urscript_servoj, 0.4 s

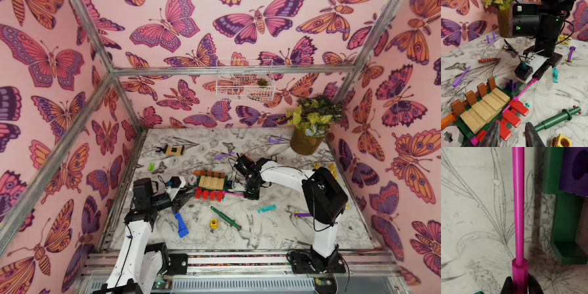R joints 41 111 76 -53 -1 -40, 270 -64 37, 1 5 -100, 99 -17 0, 11. L joints 9 48 25 -17 64 37, 225 186 184, 48 -84 -27, -87 -50 0, 28. Camera -120 61 885, 63 1 -78, -1 -100 -2
servoj([0.7133, 1.9356, 1.3306, -0.9188, -0.0144, -0.6922]) # right
rq_move(225) # right
servoj([0.1644, 0.8377, 0.4291, -0.2899, 1.1206, 0.6391]) # left
rq_move(181) # left

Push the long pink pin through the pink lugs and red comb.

servoj([0.7382, 1.9663, 1.3817, -0.9347, -0.0051, -0.6729]) # right
rq_move(230) # right
rq_move(183) # left
